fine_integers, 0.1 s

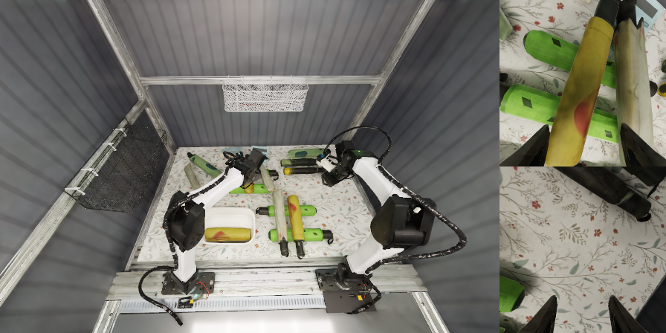R 387 -331 134, 27 0 -96, 46 -88 13, 48. L 420 59 140, 56 -2 -83, 31 -92 23, 64. Camera -53 57 795, 63 -1 -77, -2 -100 -1
38693,-33147,13449,29496,7552,4011,4803,41986,5860,13984,28306,5543,8510,6374

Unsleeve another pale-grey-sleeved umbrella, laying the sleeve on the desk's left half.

36684,-32939,14572,29840,5140,3498,4888,41540,1895,15386,27601,5964,9171,6476
